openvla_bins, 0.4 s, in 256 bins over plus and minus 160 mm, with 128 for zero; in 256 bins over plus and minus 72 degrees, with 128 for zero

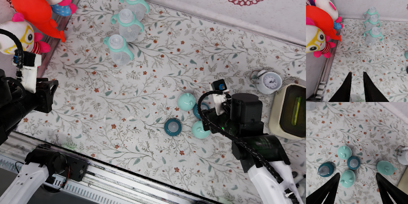R 202 21 636, -9 -32 94, 95 -31 -2, 82. L -289 -54 549, 16 -51 85, 97 24 -4, 27. Camera 762, 1 -23 -97

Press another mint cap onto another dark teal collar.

102 102 146 118 127 114 226 128 128 128 128 128 128 77
